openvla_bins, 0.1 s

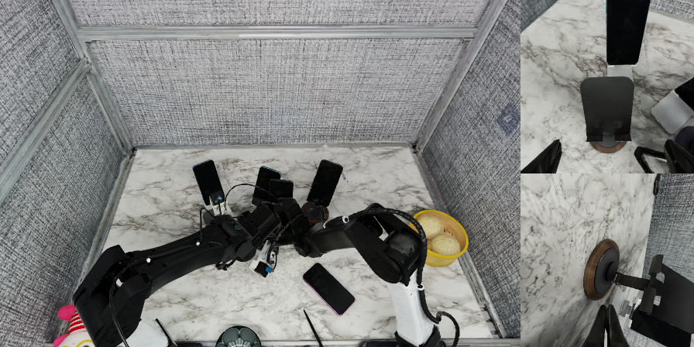R -43 205 938, -86 23 45, -49 -62 -62, 0. L -101 146 851, -34 -9 93, 89 -36 29, 91. Camera 896, -1 -64 -77

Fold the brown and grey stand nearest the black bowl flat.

128 128 128 128 128 128 0 128 128 128 128 128 128 255
